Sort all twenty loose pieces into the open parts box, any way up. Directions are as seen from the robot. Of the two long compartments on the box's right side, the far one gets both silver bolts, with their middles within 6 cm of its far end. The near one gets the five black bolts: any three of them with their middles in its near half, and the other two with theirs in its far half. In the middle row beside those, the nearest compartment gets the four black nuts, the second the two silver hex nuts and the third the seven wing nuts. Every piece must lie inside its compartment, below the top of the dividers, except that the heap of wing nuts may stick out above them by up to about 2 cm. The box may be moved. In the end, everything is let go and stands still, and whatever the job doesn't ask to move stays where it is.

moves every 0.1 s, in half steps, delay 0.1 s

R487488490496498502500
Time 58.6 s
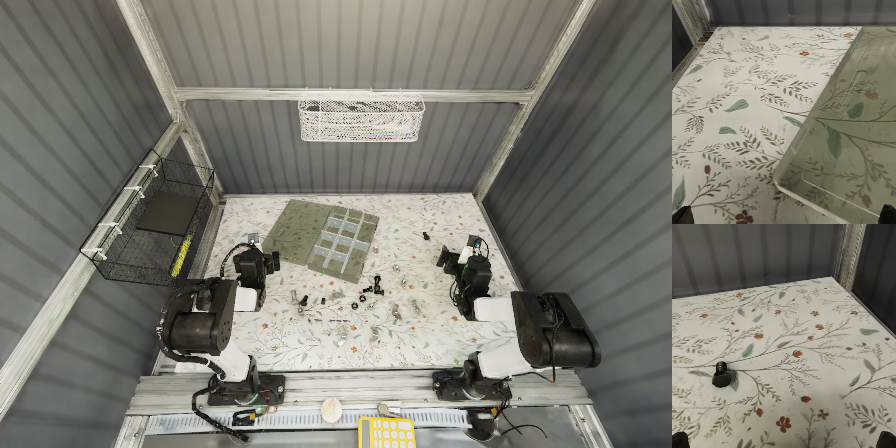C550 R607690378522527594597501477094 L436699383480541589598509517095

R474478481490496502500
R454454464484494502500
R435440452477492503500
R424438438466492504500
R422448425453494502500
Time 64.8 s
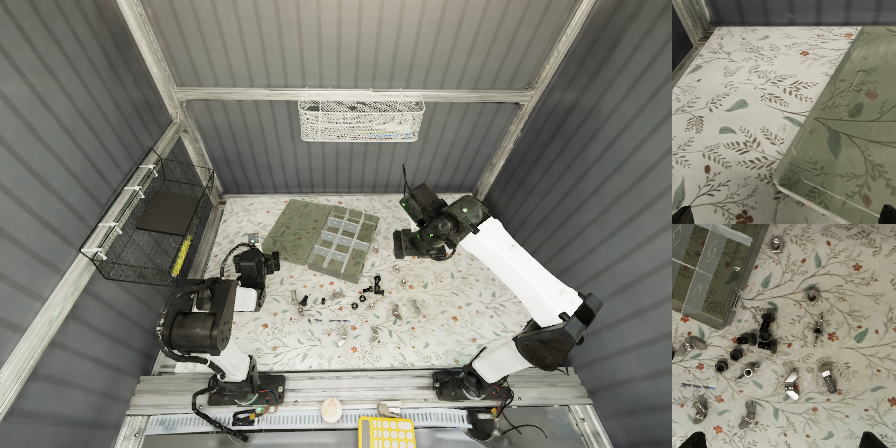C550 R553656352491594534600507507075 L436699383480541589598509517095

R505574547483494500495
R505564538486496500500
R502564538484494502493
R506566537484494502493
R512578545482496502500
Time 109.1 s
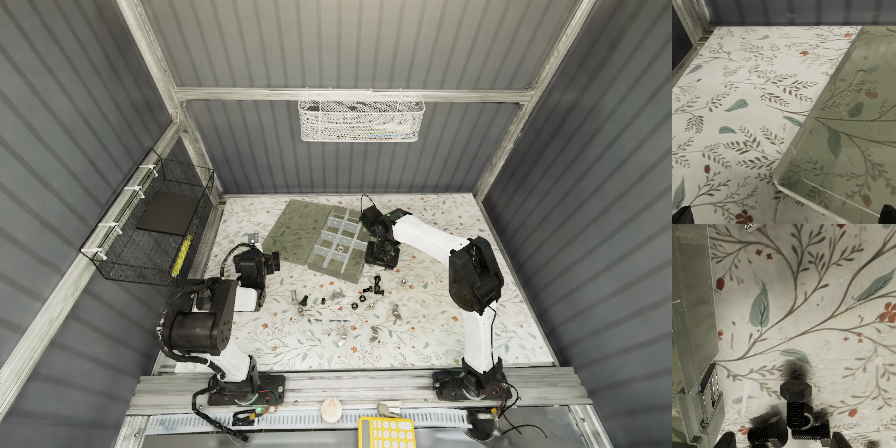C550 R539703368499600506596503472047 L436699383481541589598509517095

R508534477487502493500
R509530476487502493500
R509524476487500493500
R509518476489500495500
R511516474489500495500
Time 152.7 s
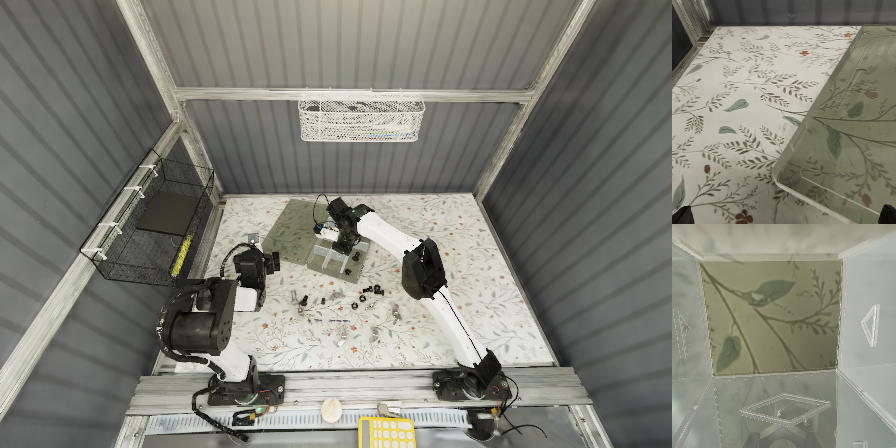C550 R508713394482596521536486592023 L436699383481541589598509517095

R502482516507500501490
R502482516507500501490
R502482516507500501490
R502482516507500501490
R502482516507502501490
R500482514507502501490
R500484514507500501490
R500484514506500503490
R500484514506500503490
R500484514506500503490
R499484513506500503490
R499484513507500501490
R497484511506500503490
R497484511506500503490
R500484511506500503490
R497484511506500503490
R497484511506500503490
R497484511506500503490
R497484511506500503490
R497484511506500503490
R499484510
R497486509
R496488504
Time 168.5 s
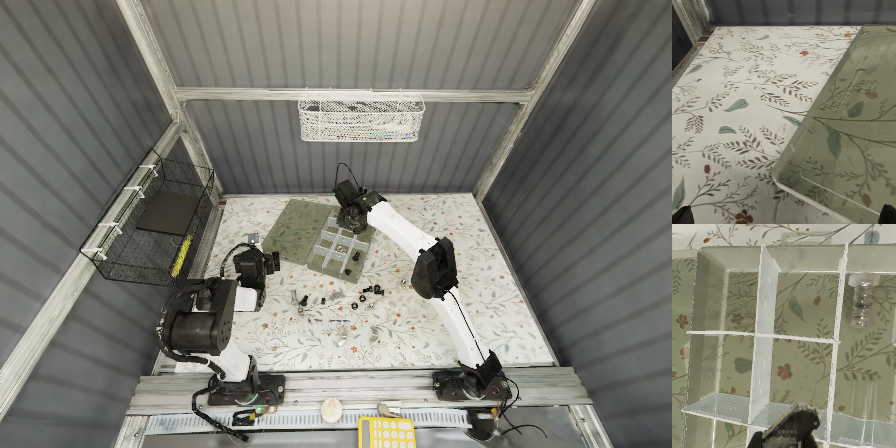C550 R516692407493586550594522475019 L436699383481541589598509517095

R491492527511506505490
R495502517506504503490
R492504514506504503490
R490506513506502503490
R490502516507502504490
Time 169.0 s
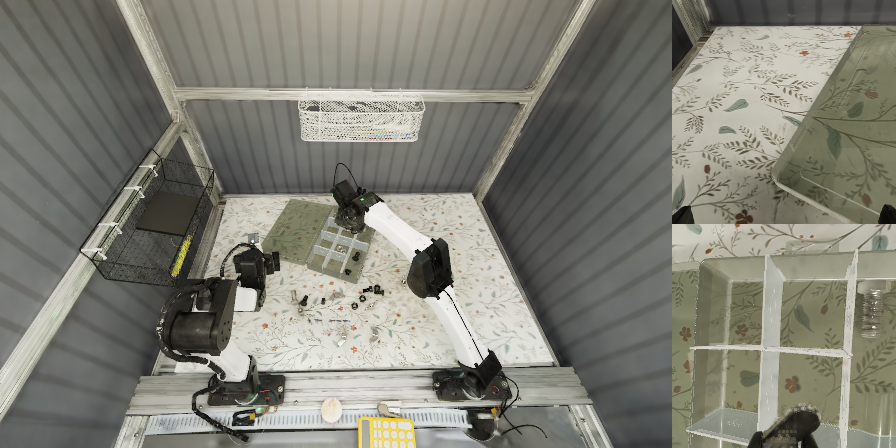C550 R515694409494586551593523472019 L436699383481541589598509517095

R490498516509502503490
R490500516509502503490
R492500514509502503490
R493500513506502503490
R493494513506502503490
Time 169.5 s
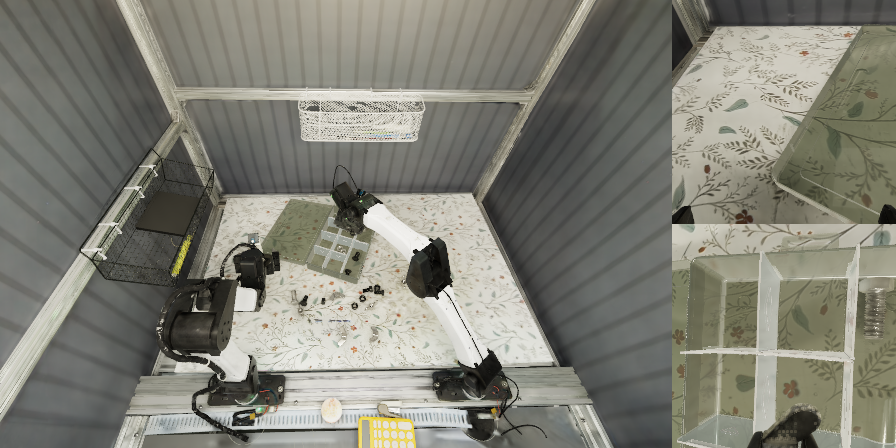C550 R515697409495586551593522471019 L436699383481541589598509517095

R493486513507502504490
R492480514509500505490
R492476514510500504490
R493476513510500504490
R493476513510500504490
R493476513509500505490
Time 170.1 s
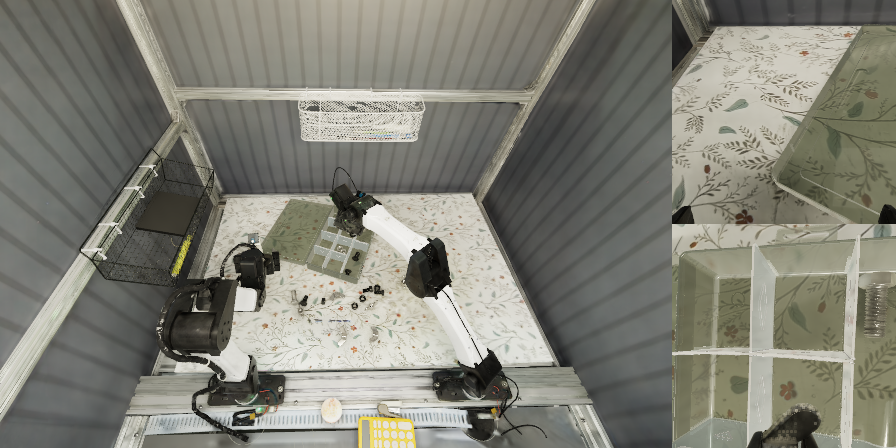C550 R515699409496586550593522471019 L436699383481541589598509517095

R493474513509500505490
R492472514509500505490
R492472514510500504490
R492472514510500504490
R492472514509500505490
R492472514509500505490
R492472514509500505490
R492472514509500505490
R492472514509500505490
R493476510509500505490
R496486507506500503490
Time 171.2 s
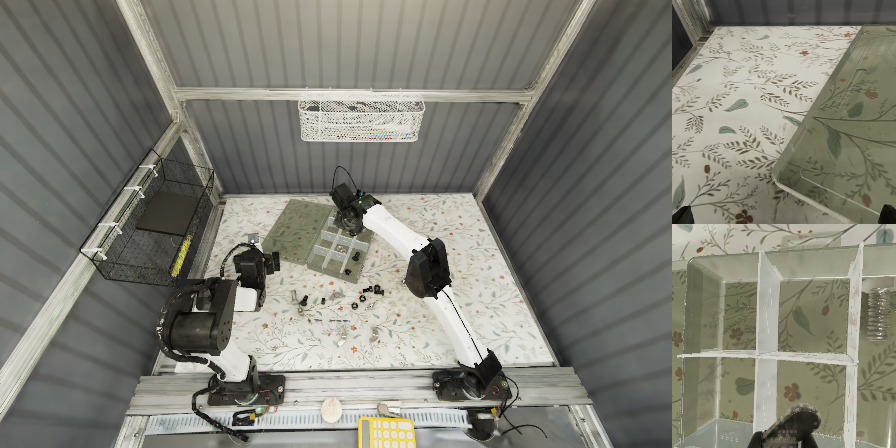C550 R514697410495585552593523471018 L436699383481541589598509517095

R497490506
R500490503
R500490503
R500492503
R500490503
R500492503
R504504501496500499490
R508516500489500497490
R504514504492500500490
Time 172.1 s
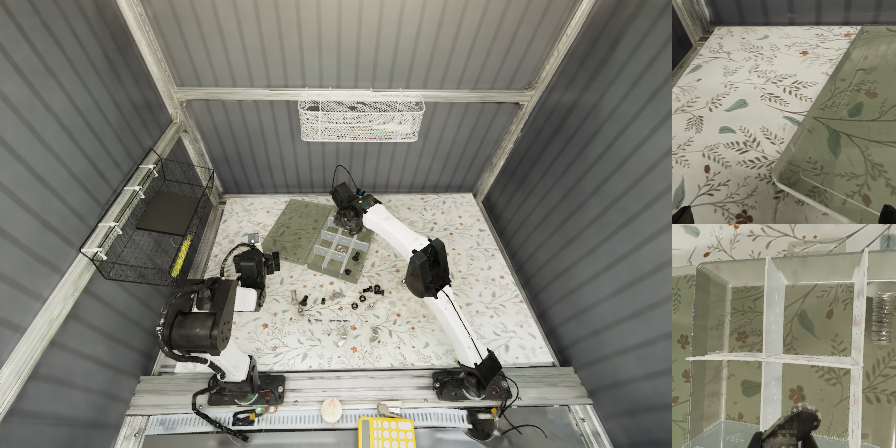C550 R514696411494585553593524471018 L436699383481541589598509517095

R501516499496500502490
R504530493494500500490
R501536493496498499490
R497520497
R493508502503498503490
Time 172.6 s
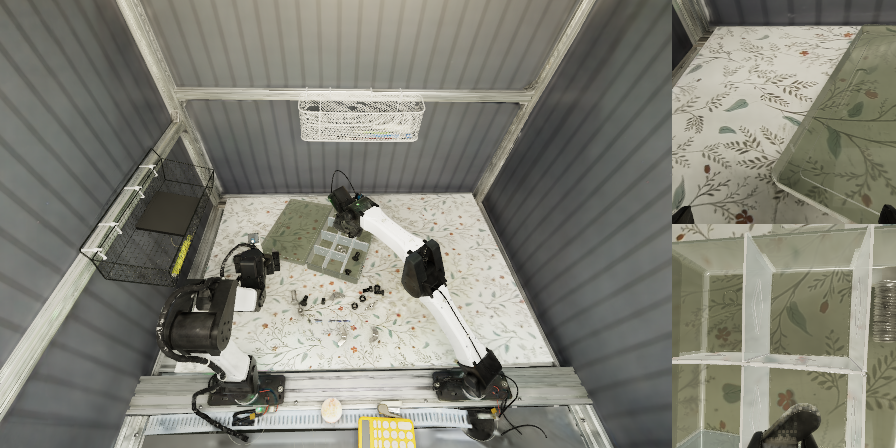C550 R514704410497587549593520470018 L436699383481541589598509517095

R493502502
R493492504504500504490
R496498502
R497504500500500500490
R499510499
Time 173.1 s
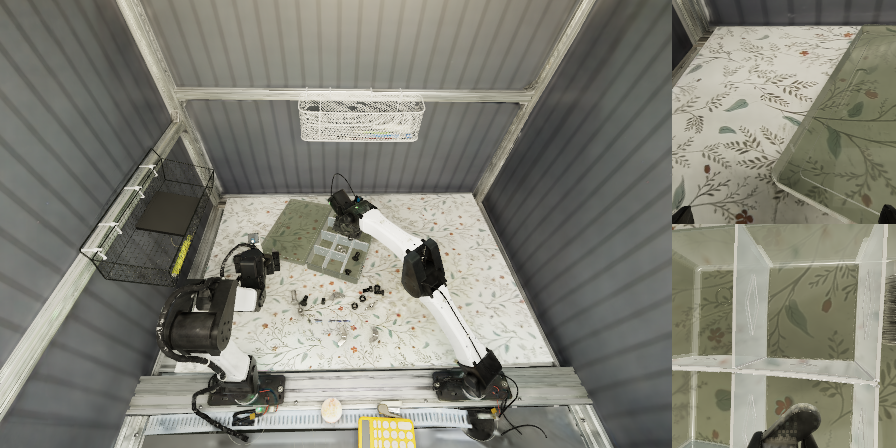C550 R514707411497587549593520470018 L436699383481541589598509517095

R499508499
R501508499
R501508499
R501508499
R501510499
R501510499
R501508499
R501508499
R501508499
R501508499
R501508499
R501508499
R501508499
R501508499
R501508499
R501506499
R501508499
R501506499
R501508499
R501508499
R501508499
R501508499
R501506499
R501508499
R501508499
R501506499
R501508499499500499514
R501508499499500499511
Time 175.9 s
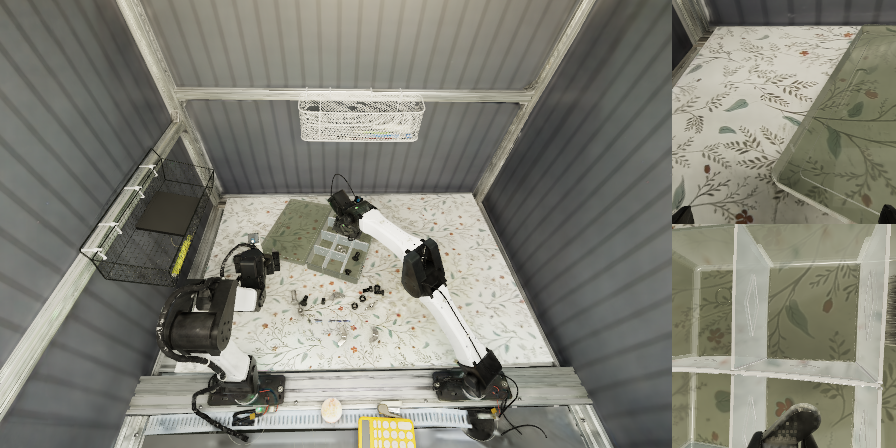C550 R514707411496587549593521470019 L436699383481541589598509517095

R501506499499500499509
R501506499
R501506499
R501508499
R504462493501494496500
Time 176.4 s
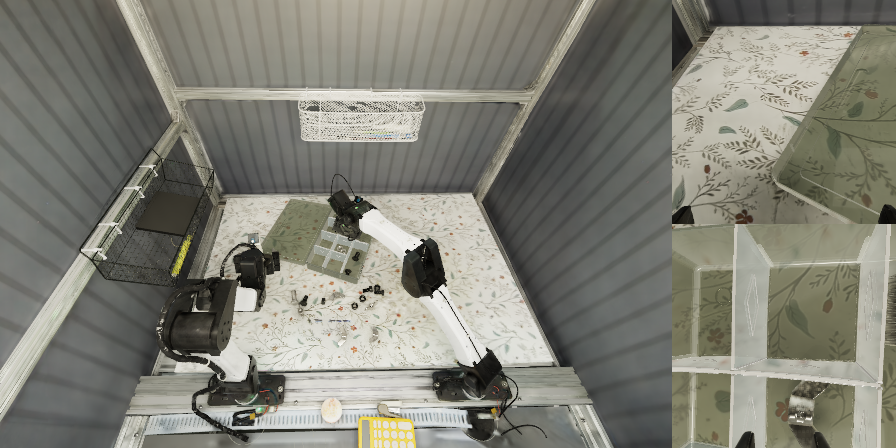C550 R514707411496587549593521470029 L436699383481541589598509517095

R505416486504490496500
R509408459497484489500
R513412432490482485500
R511428430490484485500
R505432416488482486500
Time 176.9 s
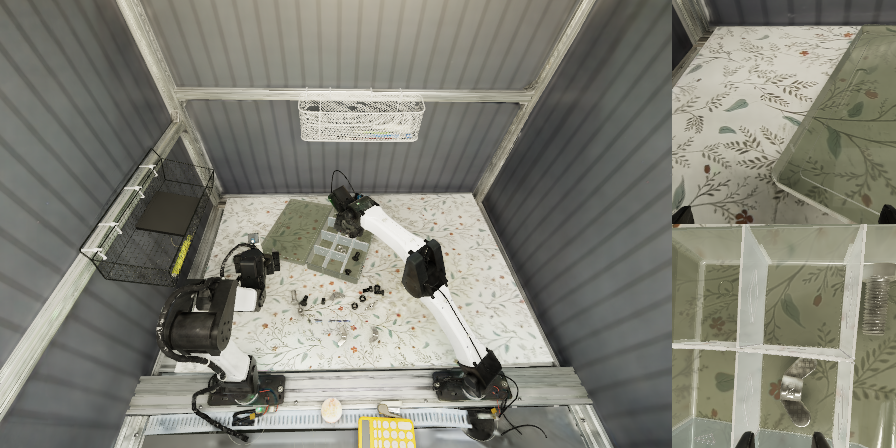C550 R515701407498589546595516474029 L436699383481541589598509517095

R506442406487482485500
R512452392483482483500
R510458418488486486500
R507462418491488492500
R502468414494490494500
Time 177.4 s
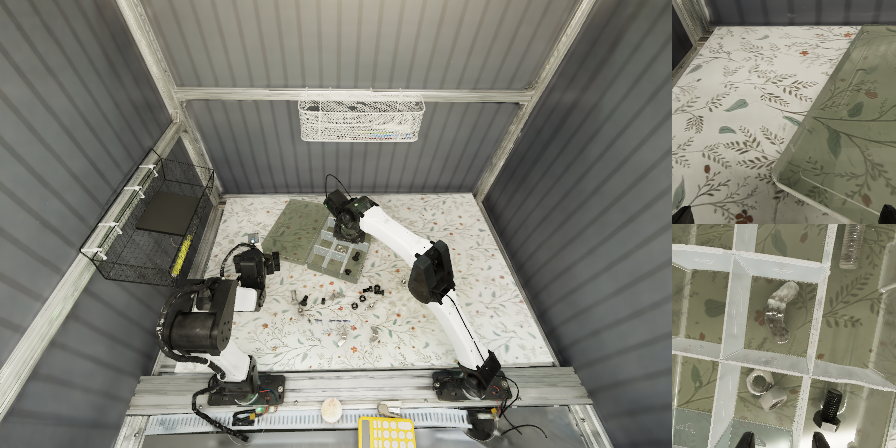C550 R515695393501592539598506481029 L436699383481541589598509517095

R505470408496490496500
R494466408497490500505
R490468410496488502505
R494476408493488502500
R497482425492490500500
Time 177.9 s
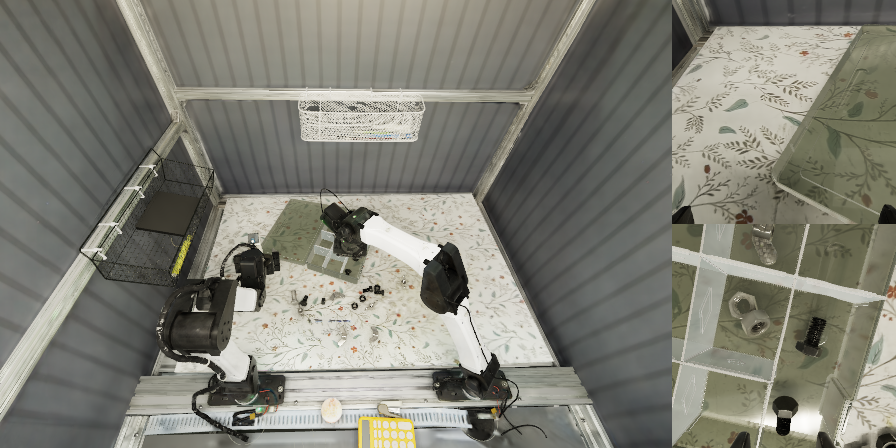C550 R515695376504594533599500488033 L436699383481541589598509517095

R500486419490490499500
R501490412489490500500
R508494394486488497500
R502488416489490500500
R500488419489490500500
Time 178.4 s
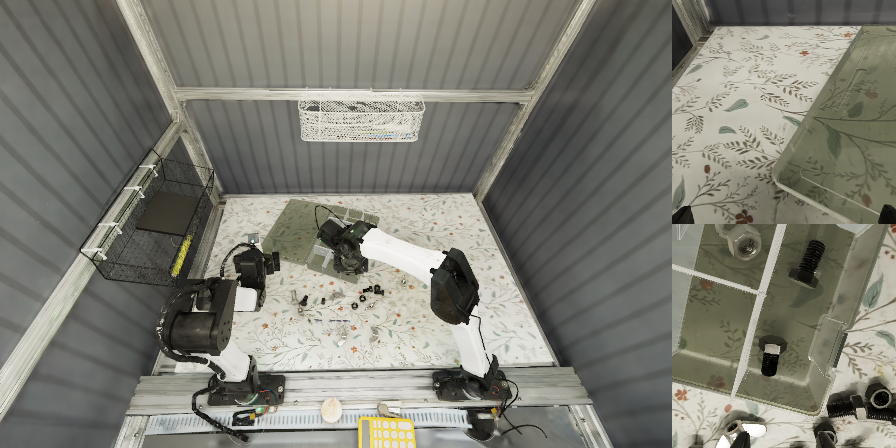C550 R516696361506596528600496495033 L436699383481541589598509517095

R505496414487490499500
R510506397484488496500
R507500415486490497500
R510498421484484496500
R517500427481482493500
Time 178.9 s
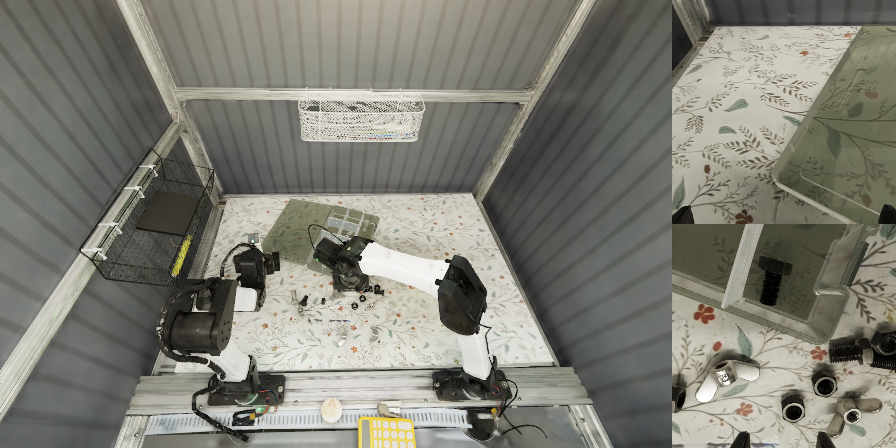C550 R515699348507597524600493503033 L436699383481541589598509517095

R528506422477480489500
R523500430481480491500
R520508450486488492500
R516512469490492493500
R515514478493496496500
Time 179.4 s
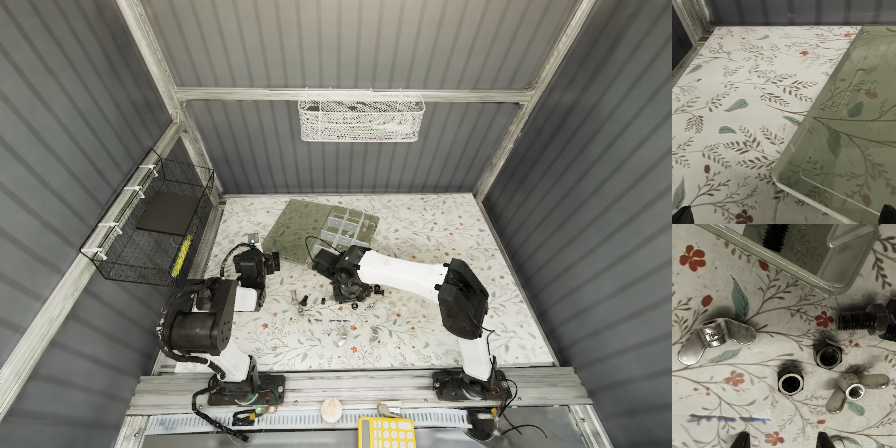C550 R516702341509598518599489511033 L436699383481541589598509517095

R512518481493498496500
R511520483493498496500
R510520484494498494500
R512524484494498494500
R514530483494500492500
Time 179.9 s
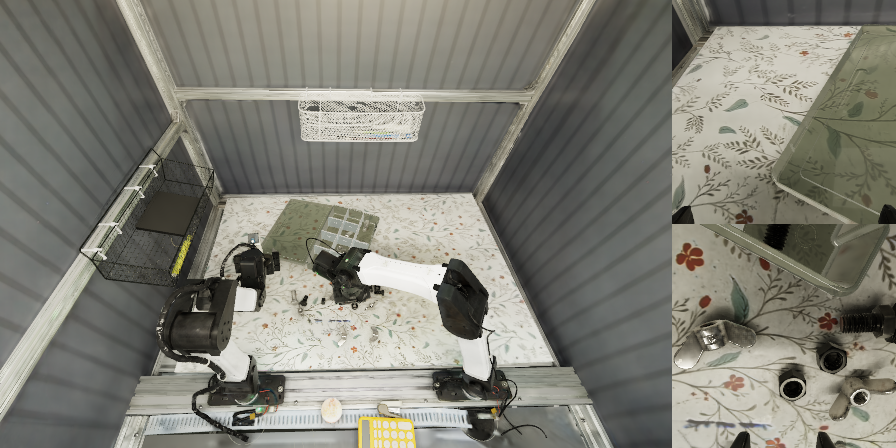C550 R516703341508598519599490511033 L436699383481541589598509517095

R515530484494500492500
R515524484494500492500
R517520483494498492500
R517516483493498490500
R517514483493498490500
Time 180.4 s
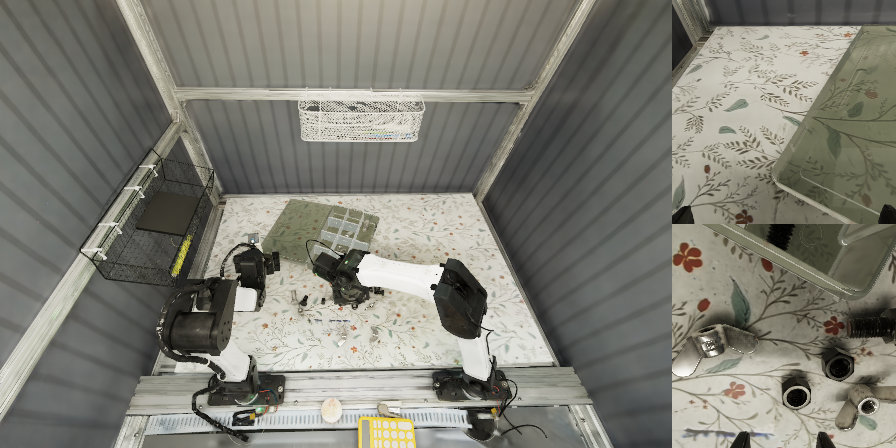C550 R516706341508598519599490511033 L436699383481541589598509517095

R517514483493498490500
R517512483494498492500
R517510483494498492500
R517510483494498492500
R515510484494498492500
R515510484494498492500
R515510484494498492500
R515510484494498492500
R515510484494498492500
R515508484494500492500
R512506487494500494500
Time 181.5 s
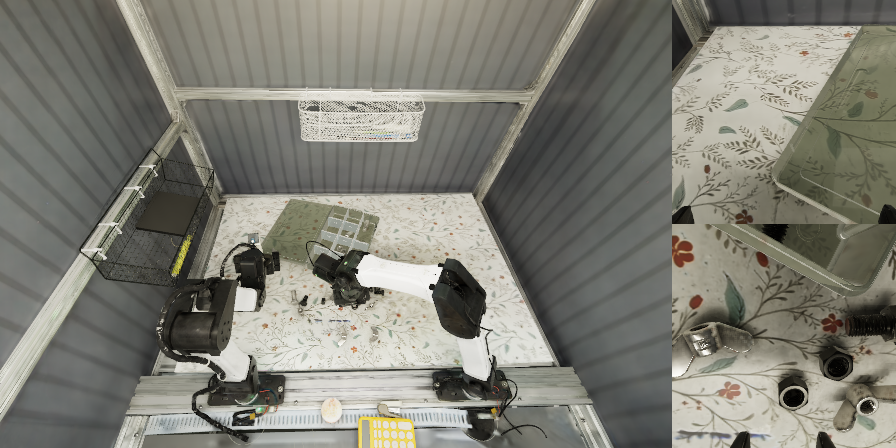C550 R517707340510598518599488511033 L436699383481541589598509517095

R508504491
R506502494
R503500494
R501500496
R501500496
hold
R501500496
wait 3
R504512504499508501500
R509526511499516501500
